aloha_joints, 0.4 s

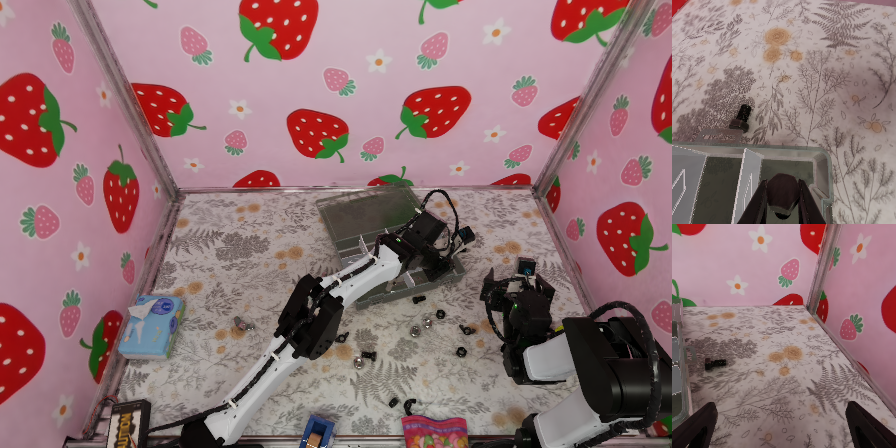R joints 1 91 12 66 17 -3, 359 -353 115, 93 -29 -22, -27 -96 12, 96. L joints -47 158 143 -30 15 20, 434 -226 62, 28 -68 -68, -95 -31 -8, 23. Camera -124 46 900, 64 1 -77, 0 -100 -2
[-0.829, 2.765, 2.498, -0.524, 0.254, 0.358, 0.24, 0.010, 1.595, 0.208, 1.156, 0.295, -0.059, 1.00]

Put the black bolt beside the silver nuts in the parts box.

[-0.821, 2.782, 2.519, -0.491, 0.257, 0.353, 0.00, 0.010, 1.595, 0.208, 1.156, 0.295, -0.059, 1.00]
